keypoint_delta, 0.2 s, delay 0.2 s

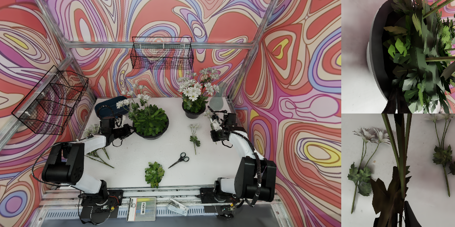R 276 759 460, -13 87 47, 97 1 26, 5. L -222 767 504, 63 54 56, 67 -74 -4, 4. Camera 857, 1 77 64, 100 -1 0

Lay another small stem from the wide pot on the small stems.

R550508512528519462521519453 L499512493492518493498511489
